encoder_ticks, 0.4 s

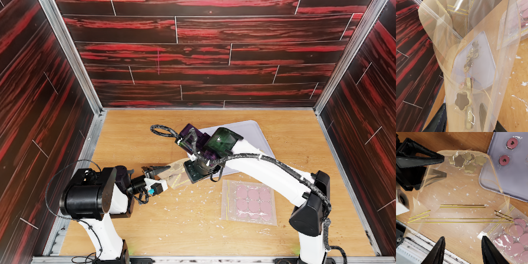R joints 56 112 115 -74 4 27, 248 57 213, 22 22 -95, 50 -86 -9, 42. L joints 2 105 18 75 63 61, 310 164 107, 47 -88 -10, -61 -24 -76, 36. Camera -126 52 899, 63 0 -78, 0 -100 0
2682,3323,3356,1205,2093,2350,42,2068,3238,2247,2900,2763,2746,36

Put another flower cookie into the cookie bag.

2449,3085,3021,1335,1946,1929,47,2070,3238,2245,2905,2755,2743,32
